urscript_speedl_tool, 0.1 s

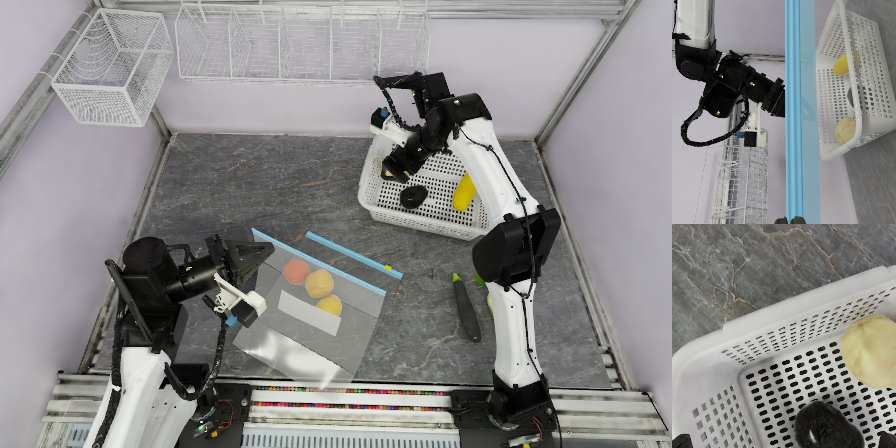R 137 658 573, -37 88 29, 58 -3 81, 85. L -123 579 308, 88 8 47, -4 99 -9, 3. Camera 845, 0 85 53, 100 0 0

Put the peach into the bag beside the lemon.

speedl(in_tool([-0.017, 0.121, 0.065, -0.18, 0.15, -0.21]), a=5) # right
rq_move(15) # right
speedl(in_tool([0.000, 0.000, 0.000, 0.00, 0.00, 0.00]), a=5) # left
rq_move(255) # left
